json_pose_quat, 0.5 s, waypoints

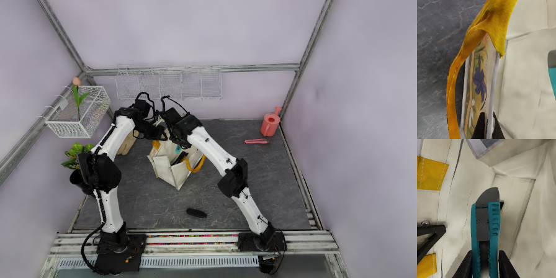R 399 50 221, 47 19 -86, -25 -91 -34, 28. L 439 144 190, 17 -50 -85, -37 -83 41, 5. Camera -124 -86 878, 63 1 -78, -1 -100 -2
{"right": {"position": [0.399, 0.050, 0.221], "rotation": [0.139, -0.951, 0.165, -0.221], "gripper": 0.028}, "left": {"position": [0.439, 0.144, 0.190], "rotation": [0.240, 0.948, -0.163, 0.131], "gripper": 0.005}}

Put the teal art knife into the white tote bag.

{"right": {"position": [0.408, 0.075, 0.152], "rotation": [0.151, -0.943, 0.229, -0.189], "gripper": 0.000}, "left": {"position": [0.440, 0.144, 0.191], "gripper": 0.000}}
